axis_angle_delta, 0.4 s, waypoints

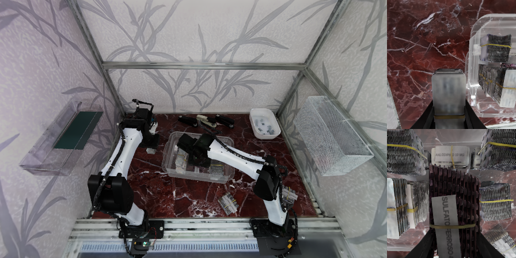R 272 38 137, 27 -2 -96, -16 -99 -3, 48. L 343 274 187, 30 -4 -95, -14 -99 0, 36. Camera -120 76 883, 63 -1 -77, -1 -100 1

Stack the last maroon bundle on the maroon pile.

right position: -0.2 0.7 -2.2; rotation: -0.75 -0.54 0.38 2.1; gripper: 0.4
left position: 0.0 0.0 0.0; gripper: 2.3
